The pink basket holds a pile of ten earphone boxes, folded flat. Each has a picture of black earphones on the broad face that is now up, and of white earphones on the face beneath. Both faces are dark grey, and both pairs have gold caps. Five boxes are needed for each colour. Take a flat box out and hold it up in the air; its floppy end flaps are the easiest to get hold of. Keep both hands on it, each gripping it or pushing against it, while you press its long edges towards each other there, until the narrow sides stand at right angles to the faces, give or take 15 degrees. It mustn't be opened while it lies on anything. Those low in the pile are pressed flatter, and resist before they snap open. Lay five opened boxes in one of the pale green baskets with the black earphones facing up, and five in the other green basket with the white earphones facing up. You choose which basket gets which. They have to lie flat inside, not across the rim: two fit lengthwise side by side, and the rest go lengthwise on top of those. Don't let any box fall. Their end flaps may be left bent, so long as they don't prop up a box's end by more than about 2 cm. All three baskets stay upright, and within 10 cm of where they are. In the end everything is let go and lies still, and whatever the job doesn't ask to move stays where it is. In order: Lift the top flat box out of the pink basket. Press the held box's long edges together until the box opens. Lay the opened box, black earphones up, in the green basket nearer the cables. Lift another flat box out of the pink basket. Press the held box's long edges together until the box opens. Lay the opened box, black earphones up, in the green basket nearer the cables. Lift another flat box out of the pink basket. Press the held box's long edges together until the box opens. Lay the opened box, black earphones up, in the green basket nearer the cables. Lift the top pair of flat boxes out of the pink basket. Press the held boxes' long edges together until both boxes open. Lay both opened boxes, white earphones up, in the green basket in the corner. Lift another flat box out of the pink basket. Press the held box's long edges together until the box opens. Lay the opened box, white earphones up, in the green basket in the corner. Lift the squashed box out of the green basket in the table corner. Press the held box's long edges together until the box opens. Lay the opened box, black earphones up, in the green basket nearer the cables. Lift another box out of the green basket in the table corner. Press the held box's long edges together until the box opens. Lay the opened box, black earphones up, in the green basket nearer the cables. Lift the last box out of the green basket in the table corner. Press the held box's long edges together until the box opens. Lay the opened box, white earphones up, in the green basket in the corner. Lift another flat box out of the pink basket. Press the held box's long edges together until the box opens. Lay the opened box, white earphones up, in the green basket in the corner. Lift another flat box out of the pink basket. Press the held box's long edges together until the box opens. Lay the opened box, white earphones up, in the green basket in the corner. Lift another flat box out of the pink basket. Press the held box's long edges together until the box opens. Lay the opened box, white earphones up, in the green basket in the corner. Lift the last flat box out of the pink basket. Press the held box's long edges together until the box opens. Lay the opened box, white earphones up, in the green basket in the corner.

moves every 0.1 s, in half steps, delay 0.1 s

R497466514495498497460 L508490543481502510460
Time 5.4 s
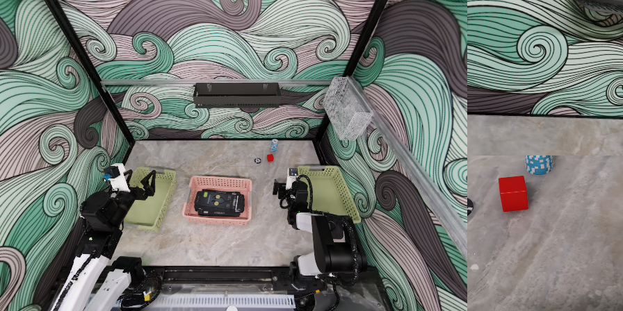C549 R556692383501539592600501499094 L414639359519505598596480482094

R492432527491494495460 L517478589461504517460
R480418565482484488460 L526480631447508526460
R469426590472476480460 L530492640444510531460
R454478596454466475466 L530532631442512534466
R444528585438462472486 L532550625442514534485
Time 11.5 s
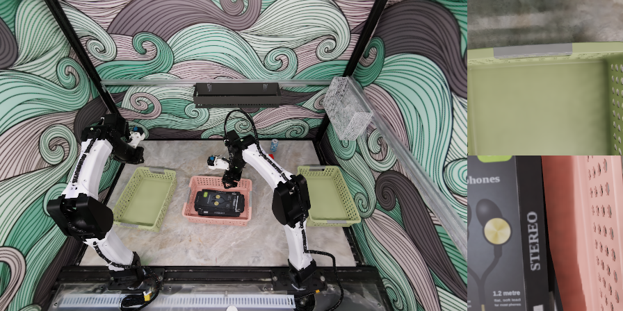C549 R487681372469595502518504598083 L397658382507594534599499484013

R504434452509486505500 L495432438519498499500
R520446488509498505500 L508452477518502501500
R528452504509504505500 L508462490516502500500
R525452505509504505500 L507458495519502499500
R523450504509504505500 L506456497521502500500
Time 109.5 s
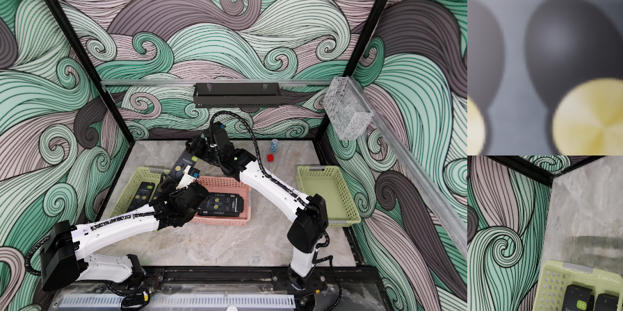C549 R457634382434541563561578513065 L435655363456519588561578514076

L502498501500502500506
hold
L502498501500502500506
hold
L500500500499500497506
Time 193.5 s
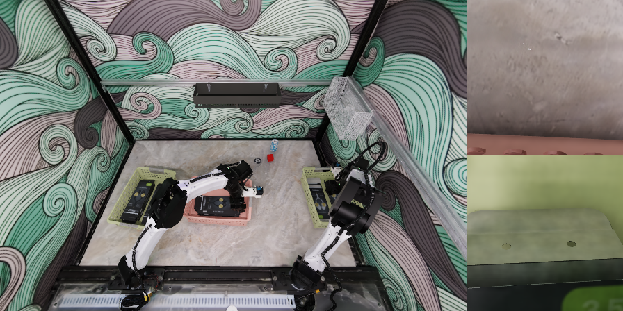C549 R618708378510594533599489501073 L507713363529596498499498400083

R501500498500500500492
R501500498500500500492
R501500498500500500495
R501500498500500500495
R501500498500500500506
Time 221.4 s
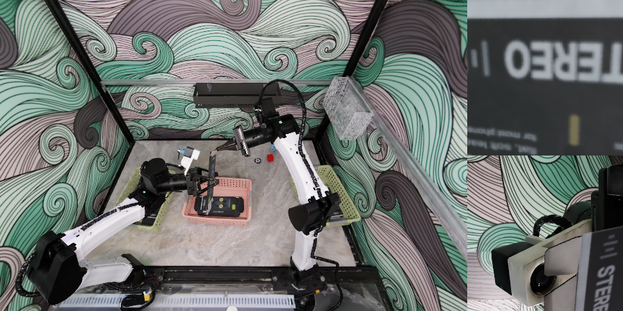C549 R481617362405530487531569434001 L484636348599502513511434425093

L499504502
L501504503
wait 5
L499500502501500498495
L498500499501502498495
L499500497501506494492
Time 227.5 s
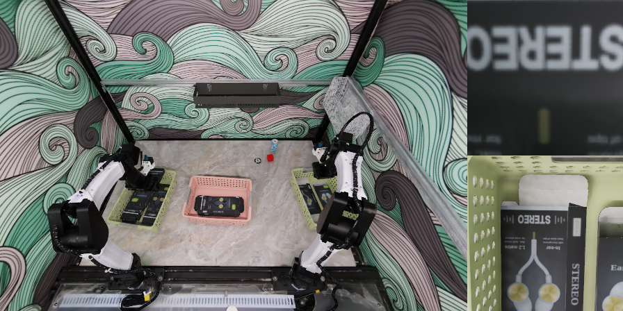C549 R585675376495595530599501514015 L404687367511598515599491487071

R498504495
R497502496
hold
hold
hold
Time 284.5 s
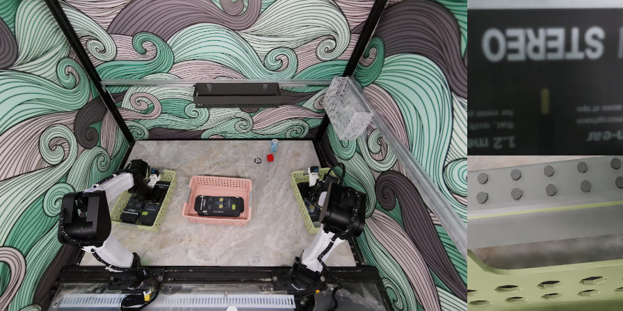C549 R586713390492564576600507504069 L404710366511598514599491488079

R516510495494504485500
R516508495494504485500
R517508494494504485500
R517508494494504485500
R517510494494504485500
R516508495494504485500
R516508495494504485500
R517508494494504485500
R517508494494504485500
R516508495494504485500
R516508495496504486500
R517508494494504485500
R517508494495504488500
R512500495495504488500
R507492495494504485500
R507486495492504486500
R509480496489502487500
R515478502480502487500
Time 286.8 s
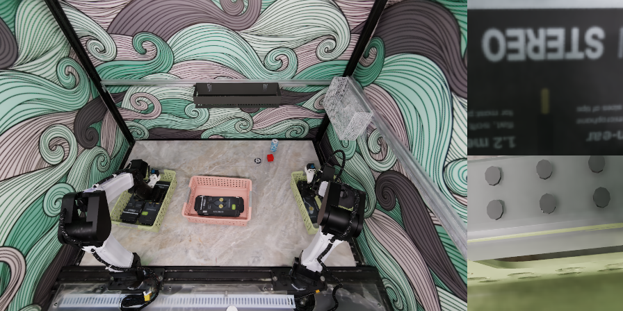C549 R583714387492583555600507503069 L404710366511598514599491488079

R530482521486502483500
R530484524494502485500
R529482525503502486500
R531482526508502486500
R531482526509502484500
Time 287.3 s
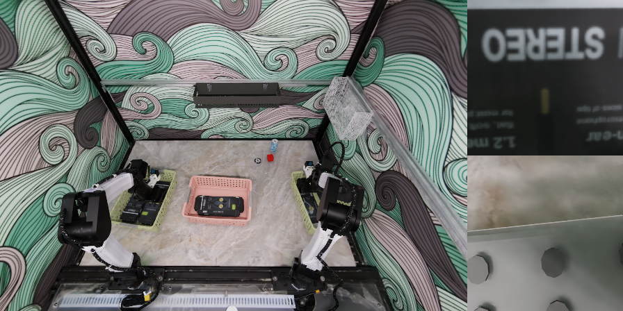C549 R583714386493590544600507503069 L404710366511598514599491488079

R531482526510502485500
R531482526510502485500
R531482526510502485500
R528482527511502488500
R527482526511502488500
R520482525510502490500
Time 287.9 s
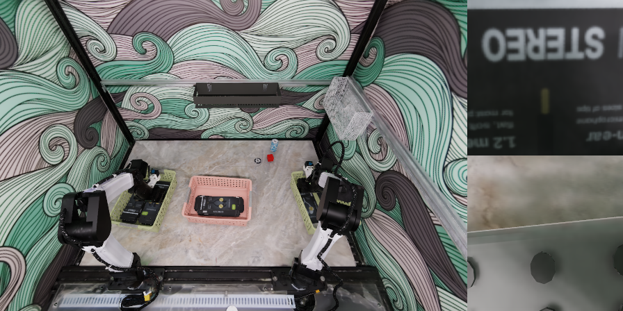C549 R584714386494590543600505503069 L404710366511598514599491488079

R514482524511500492500
R512482525512500495500
R512480525512500495500
R509482525511500497500
R506480522511498497500
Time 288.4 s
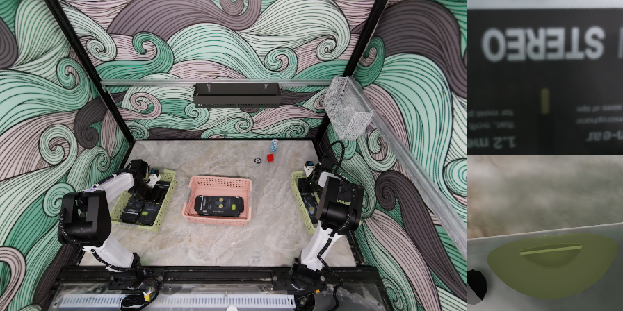C549 R586714387498591542600501502069 L404710366511598514599491488079

R505480521510498499500
R501482514510498499500
R500486512507498499500
R499488506
R496490503
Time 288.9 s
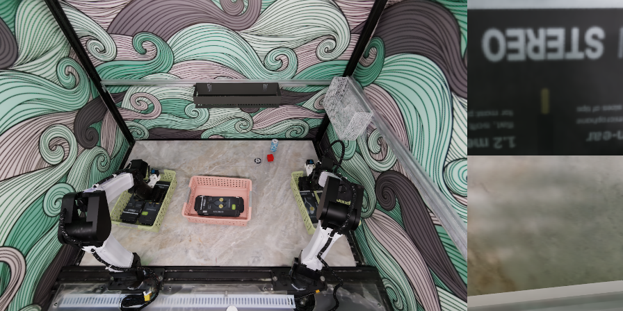C549 R587713389499589545600500503069 L404710366511598514599491488079

R496492503
R497492501
R497492501
R499492502
R500492500
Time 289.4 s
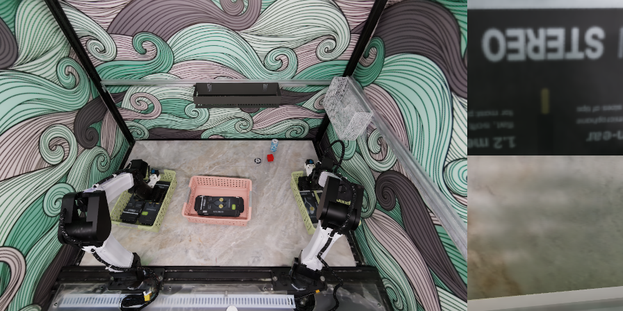C549 R586713389498589546600500503069 L404710366511598514599491488079

R500494500
R500494500
R500496500
hold
hold
hold
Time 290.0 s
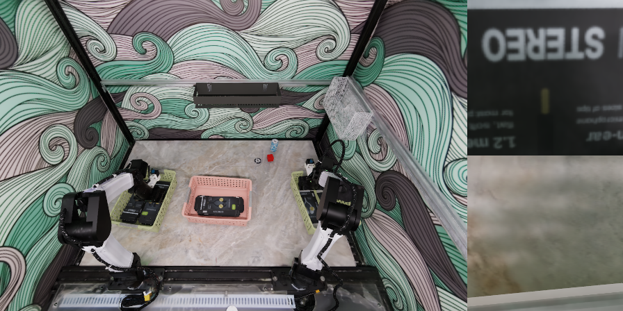C549 R586712389498589547600500503069 L404710366511598514599491488079

R497502496506500501500
R497502494511500501500
R497506489515500502500
R498510487518502501500
R501510494515502502500
R500506500511502501500
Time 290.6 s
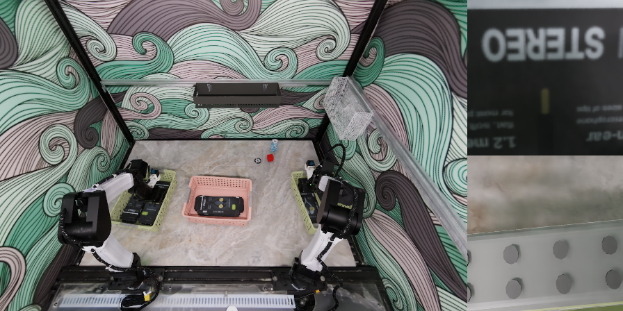C549 R586712388498585552600500503069 L404710366511598514599491488079

R502500505507500499500
hold
R499506497
R498508495
R498508495
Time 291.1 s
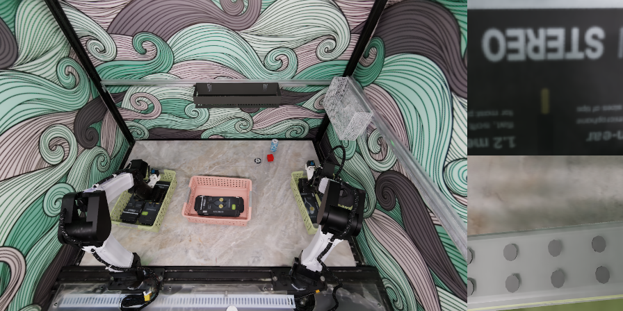C549 R586712389498583556600500504069 L404710366511598514599491488079

R498508495
R501504498
hold
hold
hold
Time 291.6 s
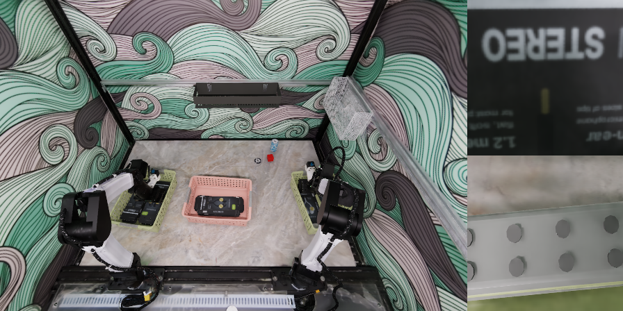C549 R586712388498583556600500504069 L404710366511598514599491488079

hold
R500502500499500502494
R500502500499500502494
R500502500499500502488
R498502499500500500488
R498502499500500500488
R500502500500500500488
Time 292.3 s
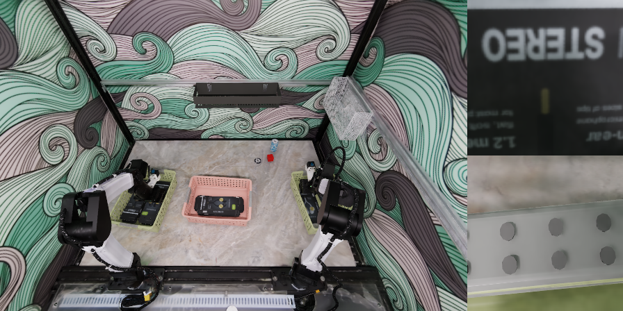C549 R586712388498583556600500504058 L404710366511598514599491488079

R498502499500500500494
R498502499500500500494
R498502499500500500494
R498502499500500500504
hold
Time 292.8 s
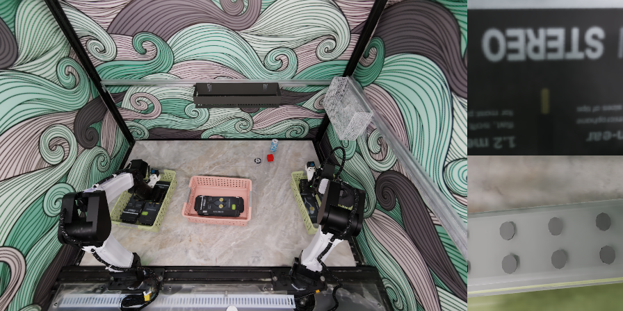C549 R586712388498583556600500504057 L404710366511598514599491488079

hold
hold
hold
R501472498 L500480500
R502444496 L499460502
R500394491 L498432504
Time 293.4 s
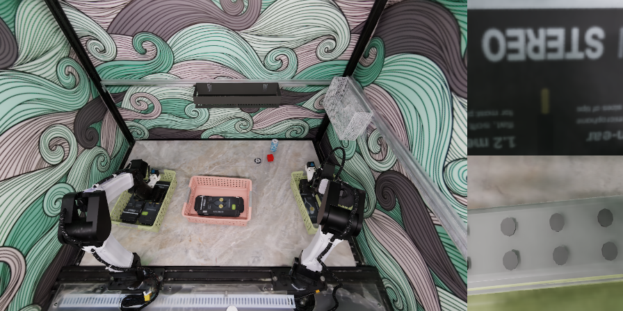C549 R586712388498583556600500504057 L404709366511598514599491488079

R502352488 L497408505505498498500
R504324477502500501500 L503396499512494495500
R501320462501500503500 L508396493515490490500
R497332439506500506500 L520406488522484480500
R491342422511498506500 L529412489529478473500
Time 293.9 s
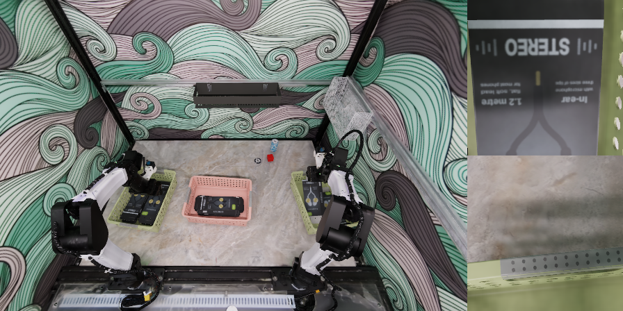C549 R588681387500579562600498502058 L404694367512597521599491489079

R488344423519496506500 L535422490538474464500
R487334436529494505500 L541434488541472459500
R482328463540492506500 L543444492543474455500
R478328481546490507500 L544444499545476452500
R450344520547484519500 L544440499549480449500
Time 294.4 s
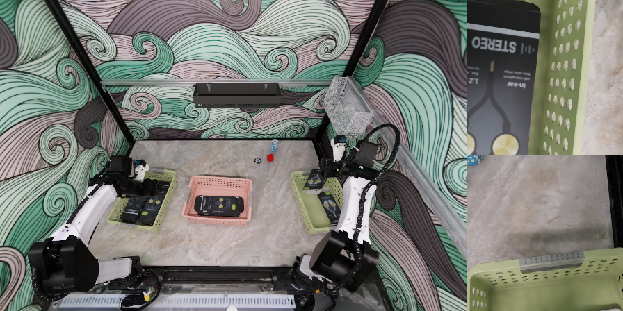C549 R588649375500565576600500501058 L410681363524587544596473500079

R426358551545480530500 L545434497551484448500
R398374576540472543500 L548428492552490447500
R377380594538466551500 L550424489553494445500
R365386595533460557500 L550420484552500444500
R360386585529458559500 L550418480552504444500
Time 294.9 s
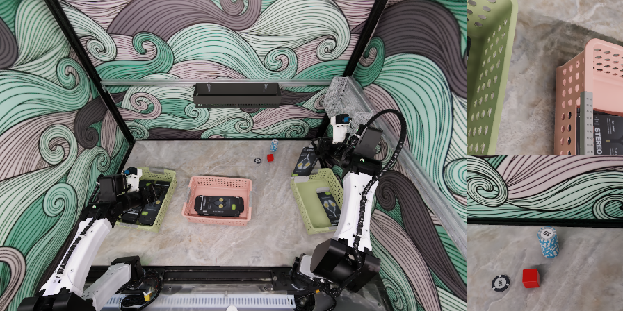C549 R572625385477542588597519517058 L418673357541562567584447498079

R351382564524454559500 L553408486551510446500
R344376551523452558500 L556400490550516447500
R338380532516446557500 L561384502546522450500
R336384519513444555500 L567370507545526452500
R334392499505438553500 L571364505545530452500
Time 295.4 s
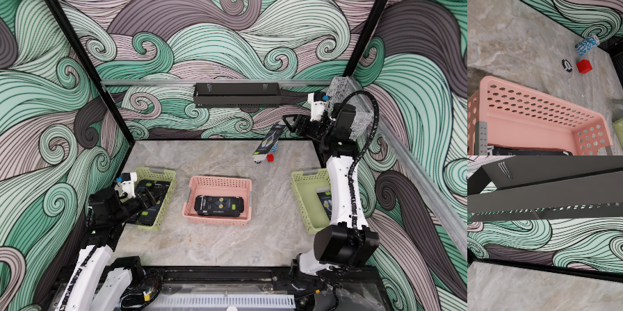C549 R541608397439518577574548547058 L427659354557528577564426479079

R333396483501436551500 L570360498542532453500
R335402464495432545500 L566362484541536452500
R337408451493430542500 L566358472540538453500
R343416433490426535500 L564362455540542453500
R345424421486424529500 L560366442539544455500
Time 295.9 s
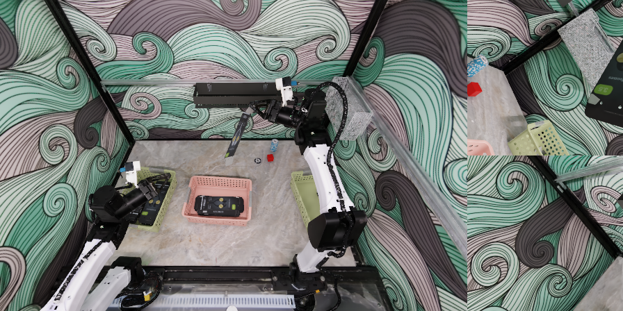C549 R507593392410498544531567567058 L440639354575496566534417456079

R354436405483422523500 L552372426538546457500
R359444392481422517500 L547378414536548460500
R371458378479420509500 L543390402533552461500
R377466370480420503500 L537396392532554463500
R423476412487446499500 L521424416526540473500
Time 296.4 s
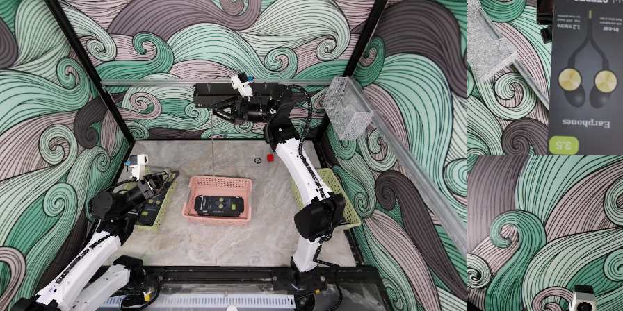C549 R476584372401489493487578562058 L452620343586468540498420440079

R463484455493472501500 L505450441520524484500
R494488490497492501500 L497470464516512491500
R503490506 L497482476512506495500
R501492510 L498490483508504498500
R500492512 L498494487505502498500
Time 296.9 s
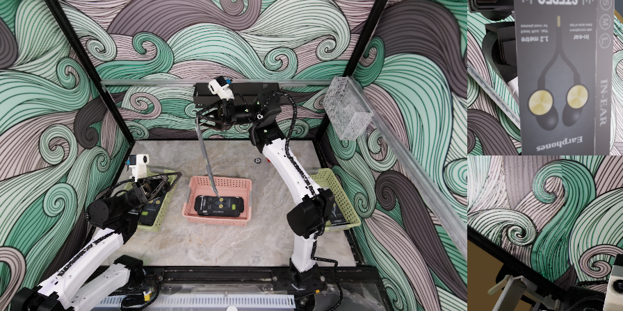C549 R469583361404489474476581554058 L454613336587458526483426435079

R498494512 L499496490
R498498512 L499498493
R497502510 L500500496
R498502508
R499498506
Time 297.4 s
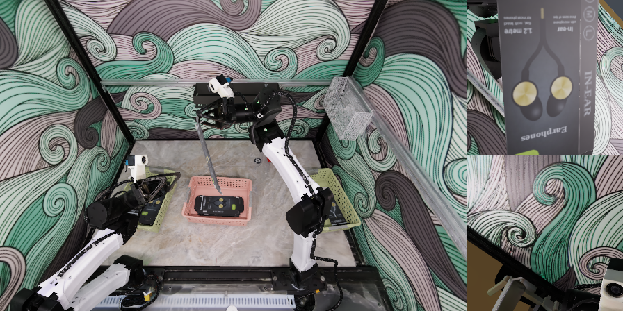C549 R469582362404489474476580555058 L454612334587456524482428433079

R500498504
hold
hold
hold
hold
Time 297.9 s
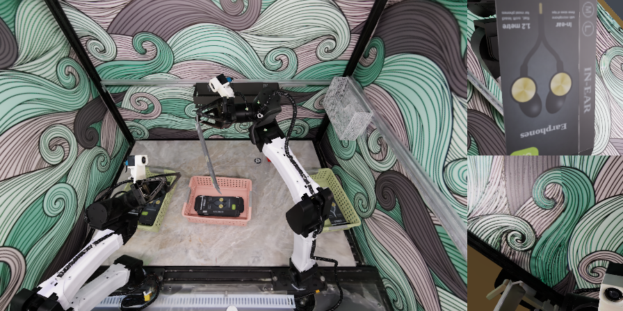C549 R469582363404488475476580555058 L454612334587456524482428433079

hold
L533482518499502502515
L567464532499504502515
L590442543500504500509
L594434557501498498500
L582444554500496496500
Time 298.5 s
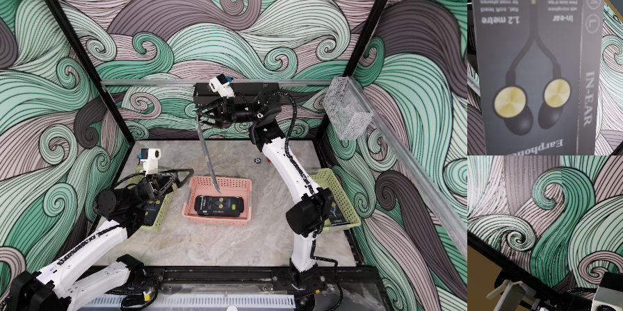C549 R469582363404488475476580555058 L466608336589458517478427436093

L571442541505496491500
L540456527506494489500
L517468519505492491500
L498474512506492494500
L495474509506494494500
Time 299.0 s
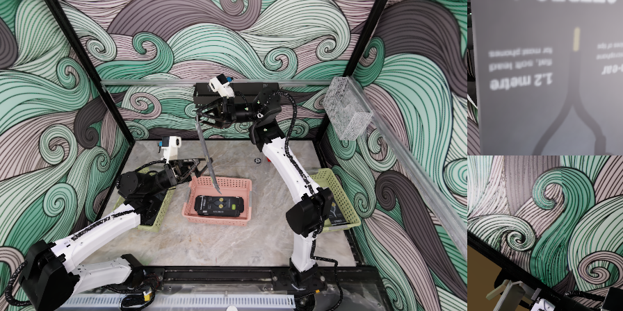C549 R469582363404488475476580555058 L478603341589457516476426437093

L494476506506496494500
L495476504506496494500
L495480504505496496500
L498486504
L499494502
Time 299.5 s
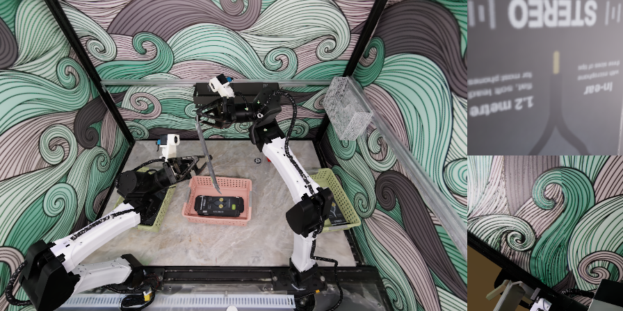C549 R469582363404488475476580555058 L477601342588455517476428435093

hold
hold
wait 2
L513490498
L524478497
L527474497498498504500
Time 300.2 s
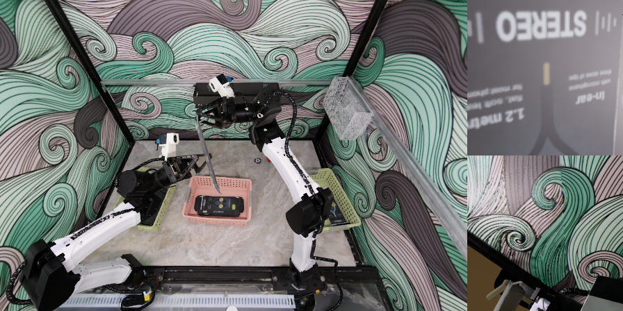C549 R469582363404488475476580555058 L478599342587454517476429434093

L526480498496496507500
L519494503490490515500
L517502507487484520500
L512508507486480525500
L511510506487478527500
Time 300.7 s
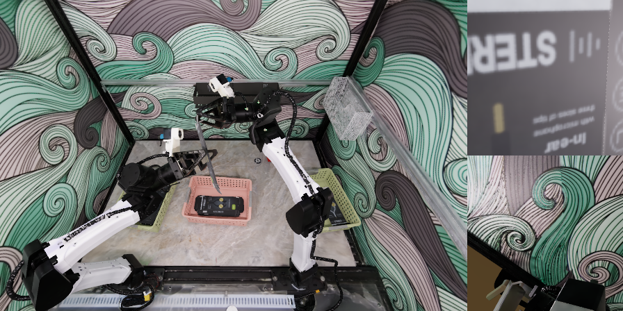C549 R469582363404488475476580555058 L482594341588458521481427434093

L510516510486478529500
L512518511486478529500
L507518508490484522500
L500518504493490517500
L497516501497494510500
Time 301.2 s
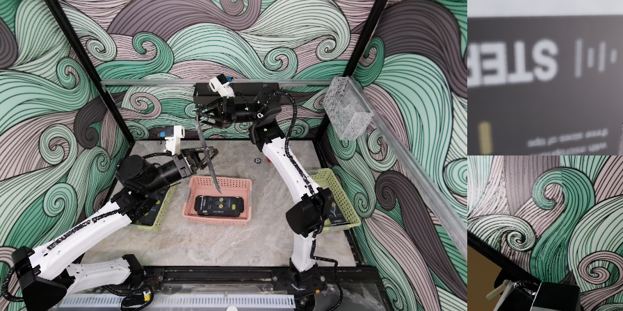C549 R469581363404488475476580555058 L485595343590472533499422437093

L496508495497498505500
L495500493
L495500493
L498500492
L498498495
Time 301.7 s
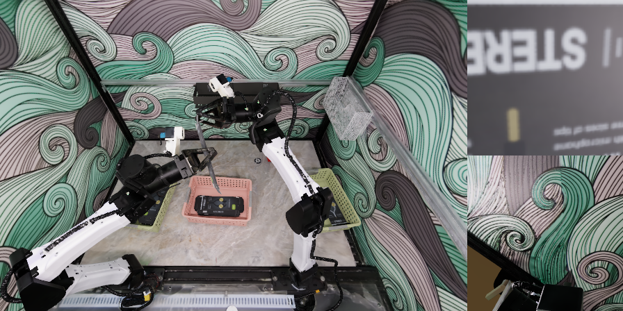C549 R469582363404488475476580555058 L484597343590475536503421438093

L500498496
L499496497
L499496497
L499496497
L499496497
L499496497
L499496497
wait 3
L499498497502500501495
L498500499501498503495
L500502500498494508492
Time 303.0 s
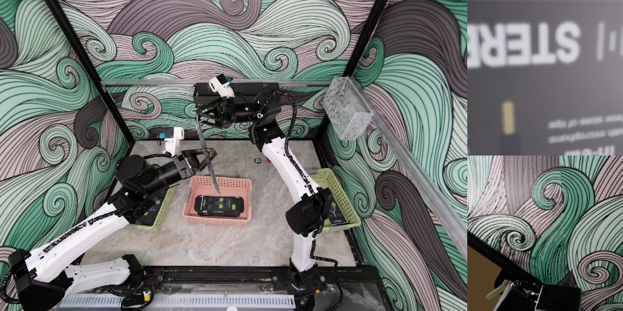C549 R469582363404488475476580555057 L484596343590475535503421438091

L504508502496490511492
L508510507494486515492
L510514510494484519495
L507516516494484519492
L507518516494484519492
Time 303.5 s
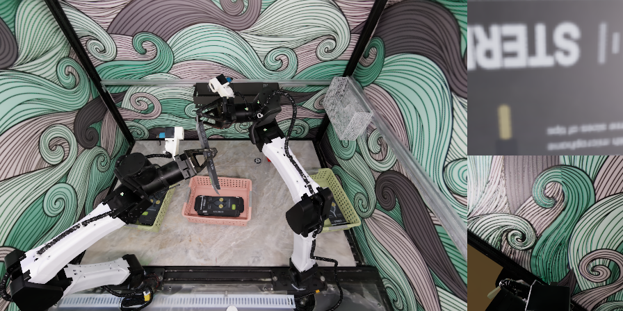C549 R469582363404488475476581554057 L485597343589484542513420441083

L506516515495486518492
L502514513496488516492
L502512508499492511492
L503508506499496506492
L504504505501498503492
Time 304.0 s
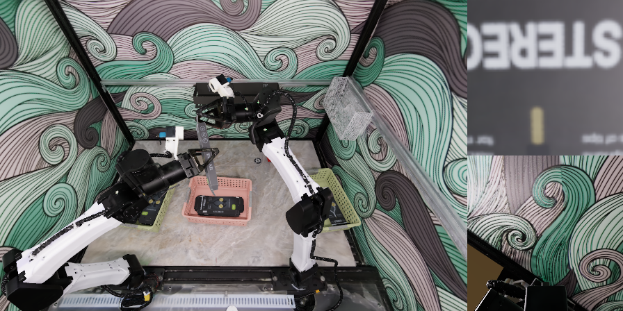C549 R469582363404488475476581554057 L484599345587493549524420446071

L505504503501500503495
L505504503501500503495
L505504503501500503506
L505504503
L505504503
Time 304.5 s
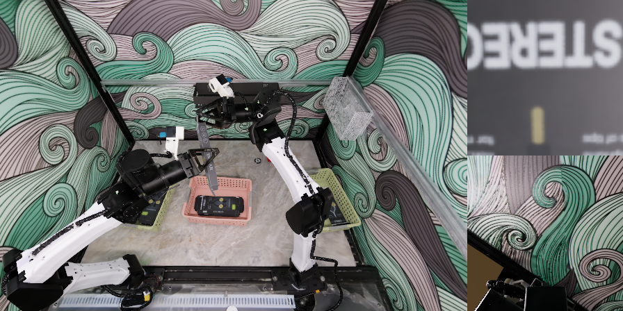C549 R469582363404488475476581554057 L484599345587494549525420446070

L505504503
L503504504
L503504504
L501504503
hold
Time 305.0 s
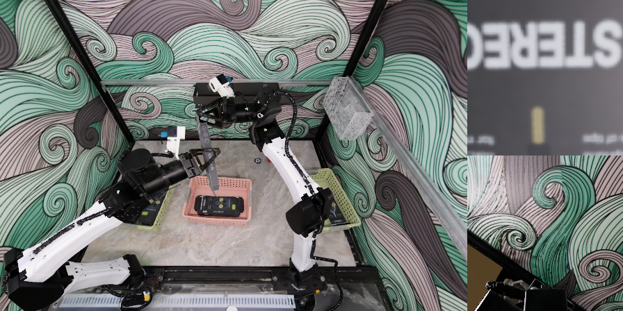C549 R469582363404488475476580554057 L485599345587494549525420445070

hold
hold
R499500502500500500526 L499500502
R499498502498500499526 L499498502
R527500513496500500517 L484508484
R553504525494500499500 L466518467
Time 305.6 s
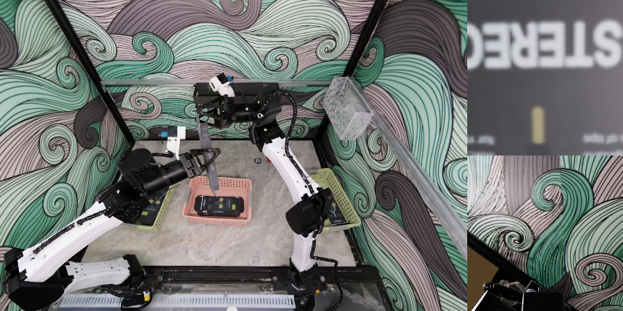C549 R469581363404488476476579557082 L485600345587495549526421445070

R575506546494514503500 L455534473499494506500
R582508554494524506500 L452546492499488513500
R582516562495540509500 L460560531498482524500
R588506560499554511500 L467586564496476537500
R600506555508568507500 L462604589491472545500
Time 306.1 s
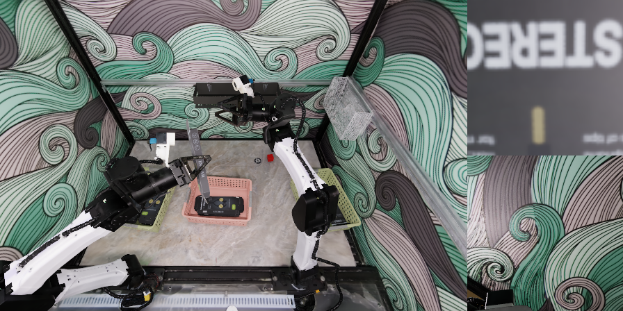C549 R484588378401485495484582555083 L478602343585498553533424444070

R605514558511574501500 L460612597490470551500
R609544558508578490500 L450606594489472553500
R611572564502578483500 L442592584491474550500
R615596557498574474500 L431582576492478548500
R617606544495572468500 L426582571489478549500
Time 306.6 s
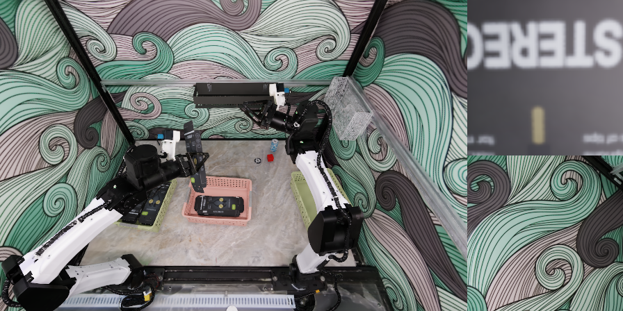C549 R506596390410487542516579559083 L469622361570526567565437457070

R617612524494566462500 L420584566485480549500
R615612507493560459500 L416588561483482548500
R613612494491554454500 L407590552481484547500
R611614489488550452500 L405590544479486546500
R611612489483544447500 L402588533476488544500
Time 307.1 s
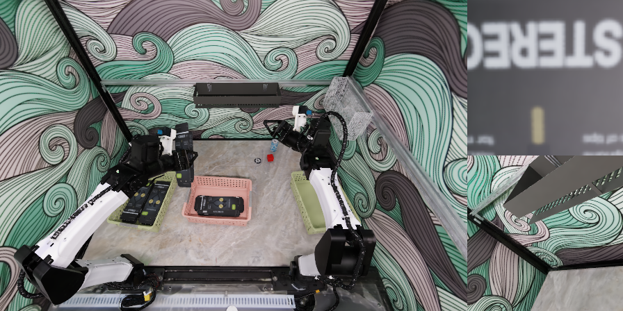C549 R531620395436510576558572538083 L454637375549550571586457471070

R612612491478540444500 L400586527474490543500
R616608493471536441500 L396586518471492541500
R619608491465534439500 L396588511469492540500
R621606480459526438500 L394588501466494536500
R622602474452522437500 L395588492464494533500
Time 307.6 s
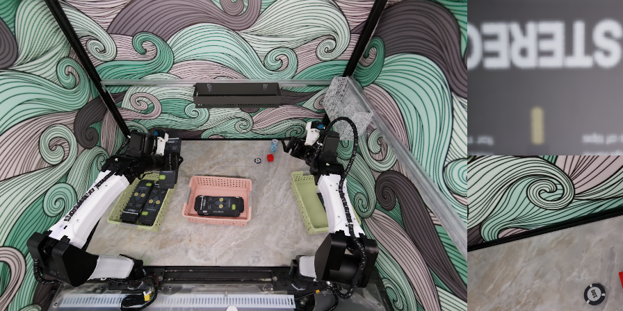C549 R555642394470542586588547507083 L434653381528571564596478482070

R618598460449514440500 L394586485462496532500
R611596447443510441500 L396586477461498529500
R605594430439504446500 L398586469459500525500
R599592420435498448500 L399586460458500522500
R592590407432492453500 L402588450455500519500
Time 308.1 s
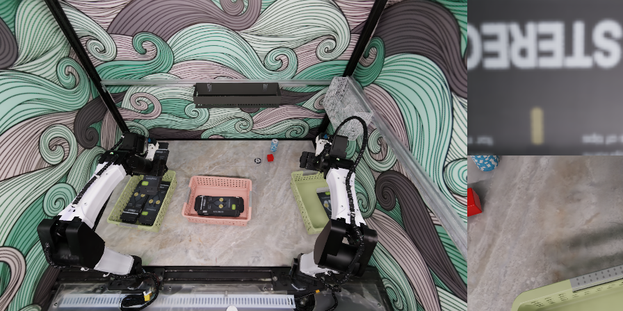C549 R579662385503575566599507488083 L414669380511587547599494488070

R587588397429488459500 L406588443453502515500
R577584390428484465500 L411592433450502511500
R570582386425480470500 L415598423448504508500
R541558418446484482500 L445574435460502503500
R516538450467490493500 L473550449472502501500
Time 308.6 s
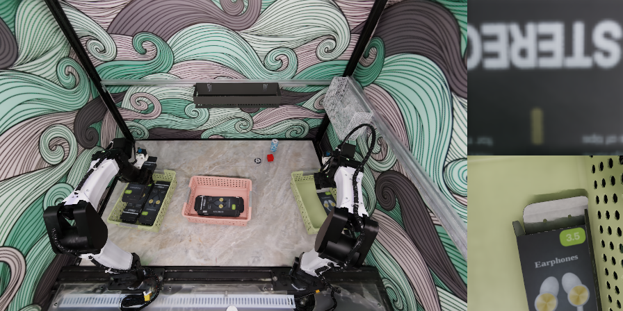C549 R597678366523593530597476499083 L395682373502597525599501488070

R496520477484494500500 L497528464483502498500
R490510492493498505500 L503522470486500497500
R489510496496502507500 L503522470487496495500
R488510498498504508500 L503520470487496495500
R490508501500504509500 L502516476489496496500
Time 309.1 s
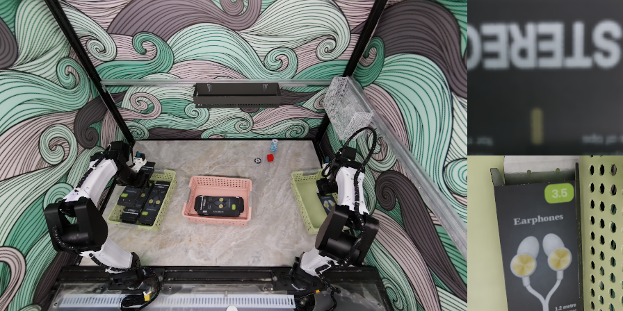C549 R599681361526594521596472506083 L392686371501598520599502485070

R492506502501504507500 L503508486493496496500
R494504503502504505500 L502504492
R495498504 L502504496
R495496504
R498496504
